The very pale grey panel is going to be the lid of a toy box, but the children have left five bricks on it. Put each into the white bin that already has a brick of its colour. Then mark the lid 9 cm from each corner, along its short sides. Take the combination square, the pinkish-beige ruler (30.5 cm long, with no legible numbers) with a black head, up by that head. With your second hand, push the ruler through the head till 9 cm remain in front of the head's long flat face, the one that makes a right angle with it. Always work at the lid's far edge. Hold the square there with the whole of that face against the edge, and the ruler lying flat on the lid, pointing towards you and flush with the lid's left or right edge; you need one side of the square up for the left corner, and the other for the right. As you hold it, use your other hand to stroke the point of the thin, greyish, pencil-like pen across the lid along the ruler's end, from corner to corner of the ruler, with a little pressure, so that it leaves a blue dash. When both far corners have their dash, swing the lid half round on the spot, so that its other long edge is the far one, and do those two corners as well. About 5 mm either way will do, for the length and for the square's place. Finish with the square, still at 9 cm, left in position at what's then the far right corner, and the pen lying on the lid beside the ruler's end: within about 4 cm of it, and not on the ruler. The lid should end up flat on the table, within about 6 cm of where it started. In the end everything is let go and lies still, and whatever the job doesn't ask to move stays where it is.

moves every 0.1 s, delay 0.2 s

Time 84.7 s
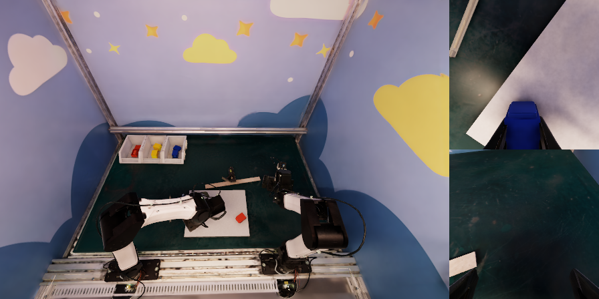C549 R573711385513562577598502482097 L472717332478594525578501563031

L499472506501501500505
L494468518502503500500
L488469528504506500500
L482475537505508501500
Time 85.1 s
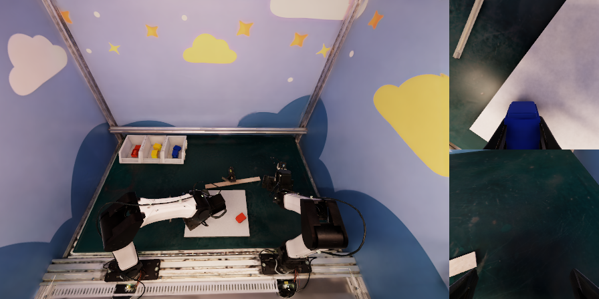C549 R573711385513562577598502482097 L472712334478594525578502562031

L482480541506510502500
L485482543507512501500
L489482545508513500500
L492481548509514499500
